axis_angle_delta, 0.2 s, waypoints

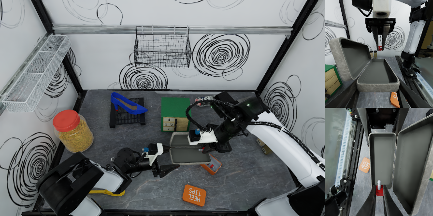R 206 -105 241, -8 43 -90, 99 17 -1, 15. L 195 7 197, 16 -98 8, -99 -16 0, 69. Camera -117 58 861, 64 -1 -76, 0 -100 1

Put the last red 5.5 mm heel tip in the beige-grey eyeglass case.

right position: 0.5 0.3 -0.7; rotation: 0.04 -0.97 -0.25 1.6; gripper: 0.8
left gripper: 2.7
